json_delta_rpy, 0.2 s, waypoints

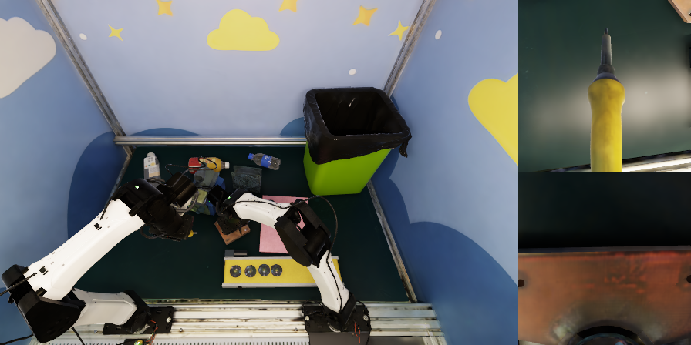R 310 35 30, 20 10 -97, 52 -85 2, 39. L 192 168 213, 14 -3 -99, -19 -98 0, 14. Camera -121 -53 879, 64 -2 -77, -1 -100 1

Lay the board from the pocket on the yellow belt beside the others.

{"right": {"position": {"x": -25.6, "y": -29.4, "z": 52.3}, "rotation": {"roll": 1.3, "pitch": -1.2, "yaw": 3.9}, "grip": 0.29}, "left": {"rotation": {"roll": 0.1, "pitch": 0.1, "yaw": -0.1}, "grip": 0.00}}
